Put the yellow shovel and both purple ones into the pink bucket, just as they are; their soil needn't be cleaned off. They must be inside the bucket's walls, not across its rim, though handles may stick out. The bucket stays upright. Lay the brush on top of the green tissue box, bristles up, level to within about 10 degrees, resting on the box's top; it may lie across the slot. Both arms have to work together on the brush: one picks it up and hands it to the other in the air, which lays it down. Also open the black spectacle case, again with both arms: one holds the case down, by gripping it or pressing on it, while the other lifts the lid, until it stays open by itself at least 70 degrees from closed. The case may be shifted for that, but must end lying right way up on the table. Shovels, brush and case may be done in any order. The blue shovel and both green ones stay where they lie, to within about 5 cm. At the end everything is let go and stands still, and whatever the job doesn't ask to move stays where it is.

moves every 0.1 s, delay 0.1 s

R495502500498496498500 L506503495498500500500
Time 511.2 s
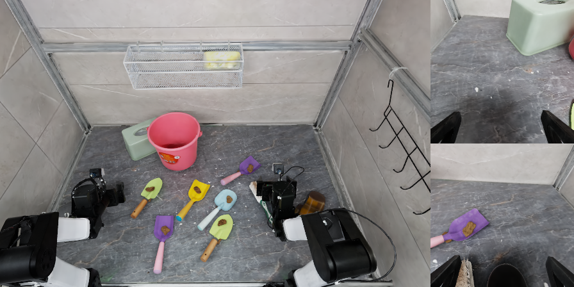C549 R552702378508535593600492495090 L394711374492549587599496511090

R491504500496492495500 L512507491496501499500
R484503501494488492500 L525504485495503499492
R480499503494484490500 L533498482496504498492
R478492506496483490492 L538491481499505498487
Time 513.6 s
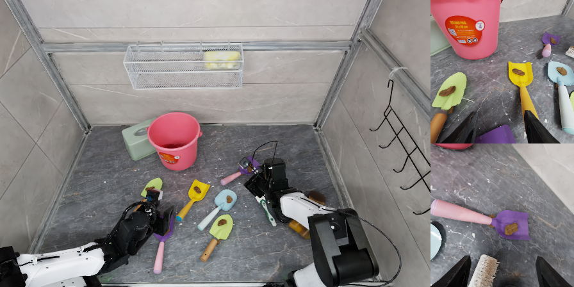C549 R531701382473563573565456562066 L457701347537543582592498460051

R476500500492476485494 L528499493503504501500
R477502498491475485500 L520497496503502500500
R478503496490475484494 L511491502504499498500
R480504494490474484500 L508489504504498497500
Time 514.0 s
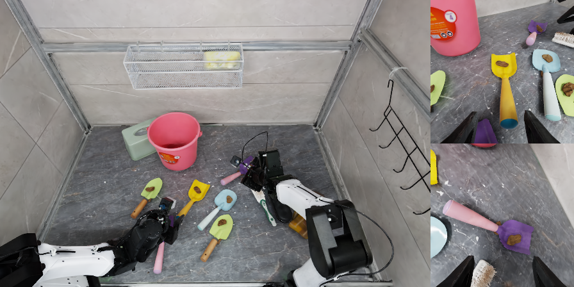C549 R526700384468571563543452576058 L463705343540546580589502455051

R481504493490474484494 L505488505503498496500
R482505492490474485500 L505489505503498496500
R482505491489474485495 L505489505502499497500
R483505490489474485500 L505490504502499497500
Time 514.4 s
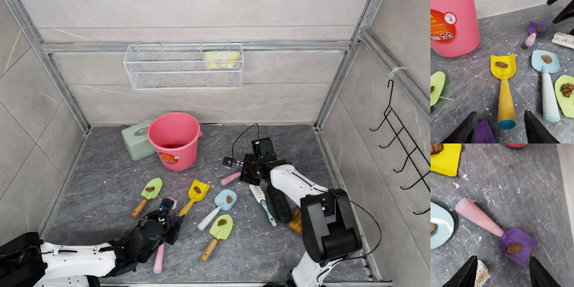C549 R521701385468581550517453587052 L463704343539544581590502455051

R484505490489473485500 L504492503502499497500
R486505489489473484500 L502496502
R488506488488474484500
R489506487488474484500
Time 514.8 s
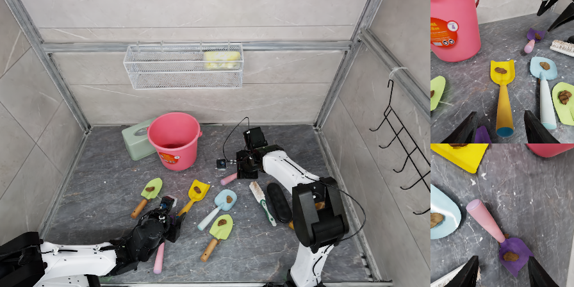C549 R517701386470588536489459591050 L465702344539542582590501456051

R492506487489475483500
R495506487489475482500
R496506487489476482500
R496507488489477483500
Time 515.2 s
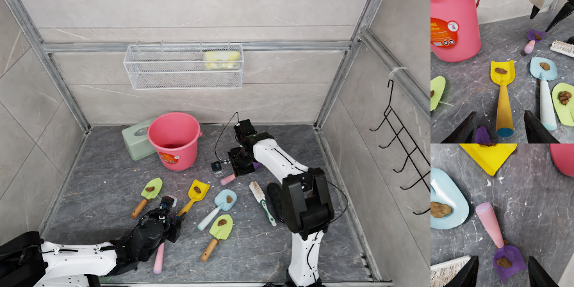C549 R514701387477594524463469588050 L465702344539541582590501456051

R497508488490480485500
R498508488491483486500
R500507488492488489500
R500506490493491492500
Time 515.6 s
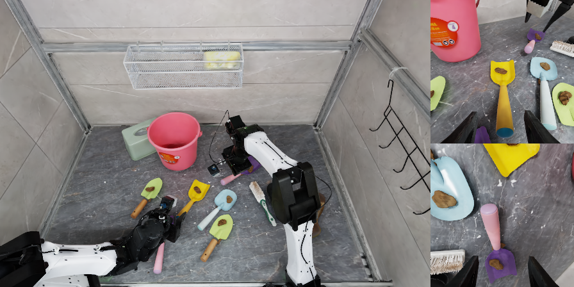C549 R512702387484597517446477581050 L465702344539542582590501456051

R501505490494494494500
R501504491495496496500
R500503491496497497500
R499502492496497497500
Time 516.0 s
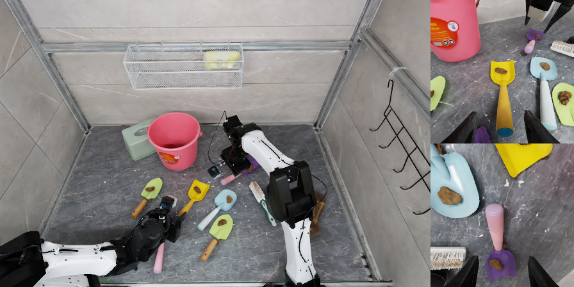C549 R512703387486598514443480580050 L465702344539542582590501456051

R499502492496498497500
R499502492496498498500
R499502494497498498500
R501502496
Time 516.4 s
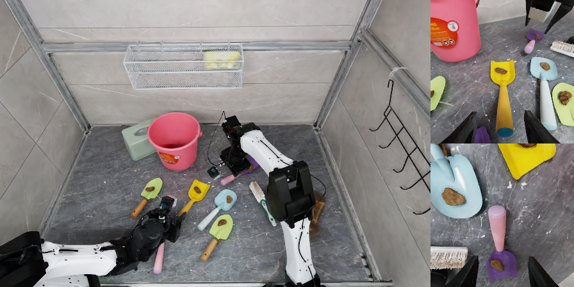C549 R512703385488599512442483579050 L465702344539542582590501456051

R501501498
hold
hold
hold
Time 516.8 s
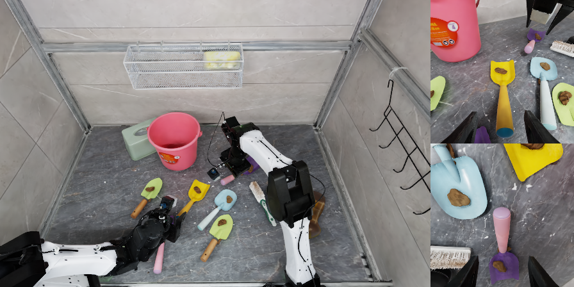C549 R512704384489599511441485579050 L465702344539542582590501456051

hold
L504497503501500498500
L508493505503501495500
L509499509503500495500
L510505511503500495500
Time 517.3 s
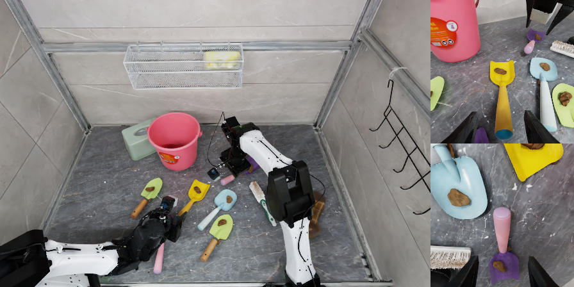C549 R512704384489599511441485579050 L466703345540540582590500456051

L508516509502500497500
L505522507501500498500
L502521504501500498500
L498519501500500499500
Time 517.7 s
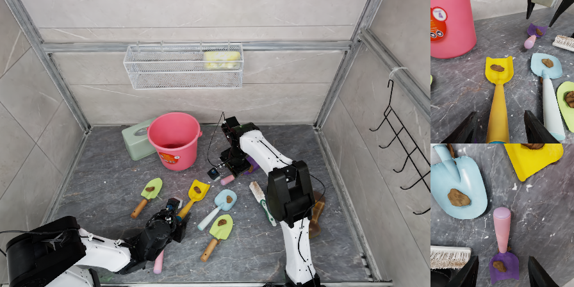C549 R512704384489599511441485579050 L468711347539542582590501456051

L496514499
L495510498500501500500
L495506498500501500491
L495504498500501500491
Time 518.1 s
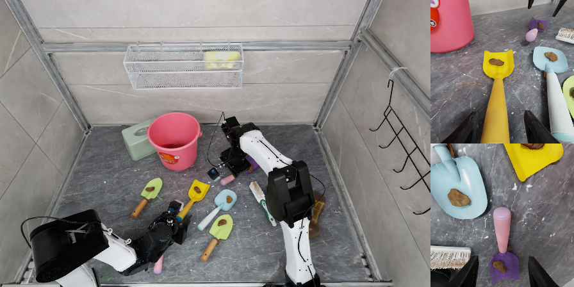C549 R512704385489599511441485579050 L468715347540541582590500456047

L495504498499500501487
L494506498499500501491
L492511497498500503462
L491514496497500505466
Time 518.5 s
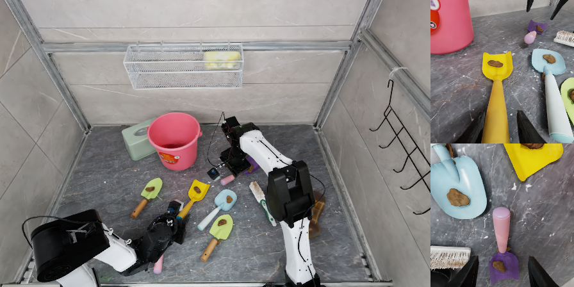C549 R512703385489599511441485579050 L468714347540540583590500457024

L491513495495501507477
L489513494494501510477
L487504492494501511477
L485495491495501512490
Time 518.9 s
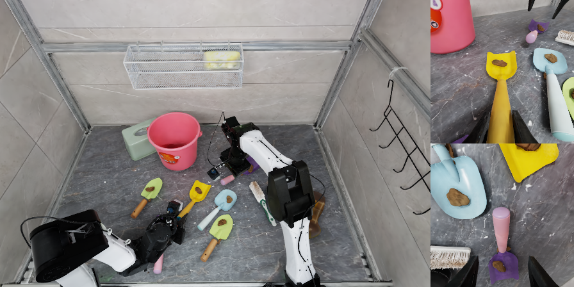C549 R512703385489599511441484579050 L467714346539542582590501456024

L480483487498502511490
L476472485502503509490
L471469481505504508490
L467474478506505510490
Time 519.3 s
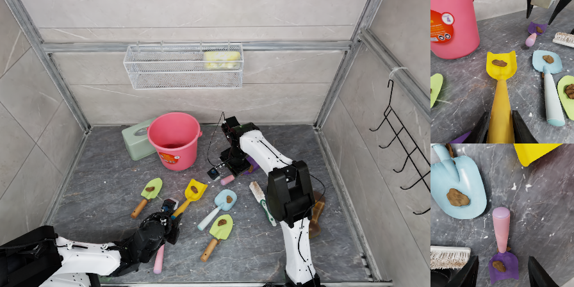C549 R512703385489599511441484579050 L462702343541540582589505454024

L468477479506505511490
L469476482507506511490
L473464488510505505490
L476454493512505500490
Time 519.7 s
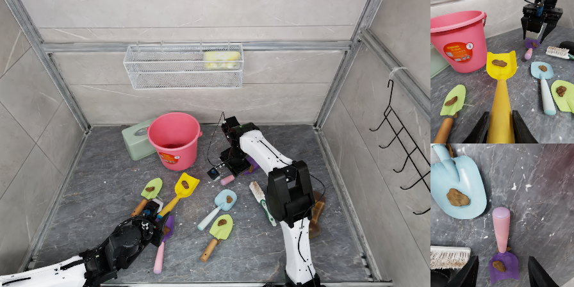C549 R512703385489599511441484579050 L454688338544530584586510451024

L483446505510503499490
L490436514507502499490
L498433529502501500490
L501437538498500501490
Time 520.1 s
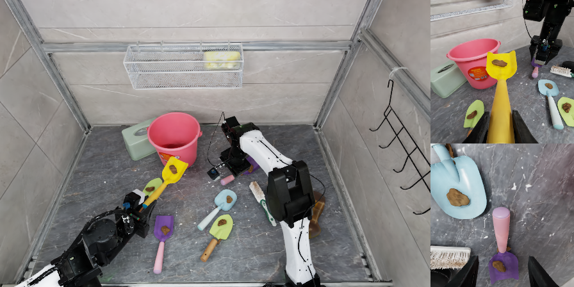C549 R512703385489599511441484579050 L447668343543520588589511455024

L503457541494501502490
L504474538492502502490
L504482534492503500490
L504485523494503499490
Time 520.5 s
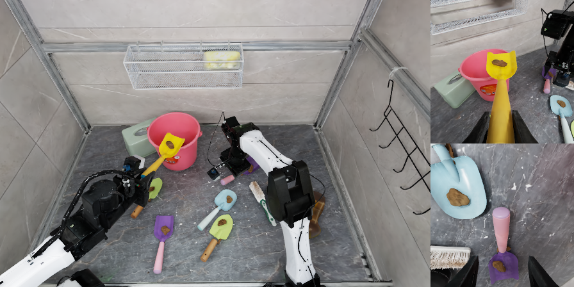C549 R512703385489599511441484579050 L447660359537531588590510458024

L501482525495502498490
L497484530494500497490
L494487535493498497490
L495490528495499497490
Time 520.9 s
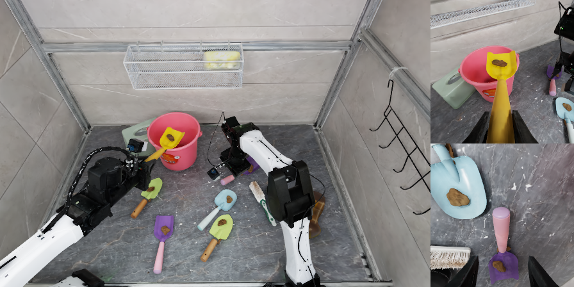C549 R512703385489599511441484579050 L445658370535538586591507460024

L497492521496500497490
L498491517497500497490
L498489517497500497490
L499488515498500497490
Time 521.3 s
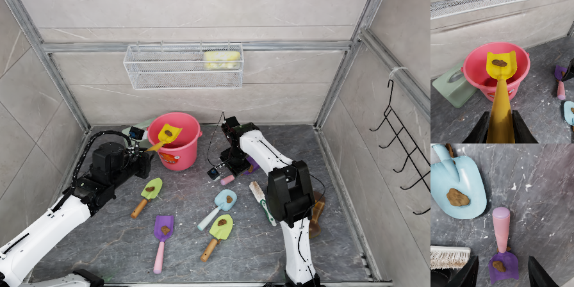C549 R512703385489599511441484579050 L443660377533544584592504462024

L499489512499500497490
L499489508500500497490
L499489507
L499489508500500497490
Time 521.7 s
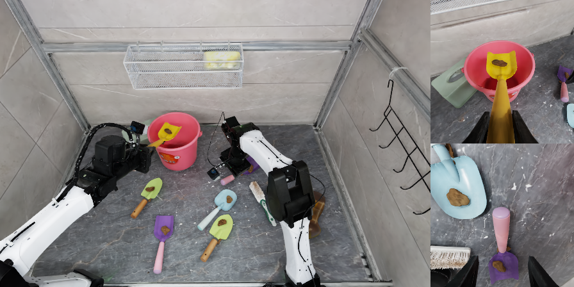C549 R512703385489599511441484579050 L443661380532547582593503463024

L499488509
L499488510501500497490
L500488506
L501487504
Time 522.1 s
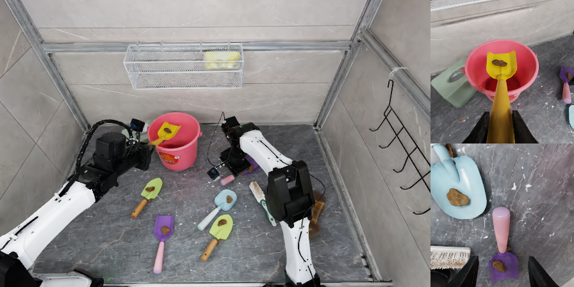C549 R512703385489599511441484579050 L442661383531548582593501463024

L501486502502500498490
L501486502502500498490
L501486502502500498490
L501487501502500498490
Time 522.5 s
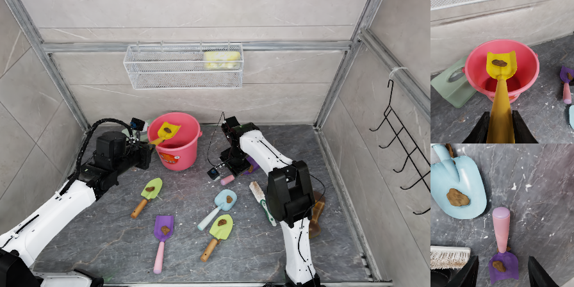C549 R512703385489599511441484579050 L442661383532548582593501463024

L501489501502500498490
L500493500
L500496500
L500497500
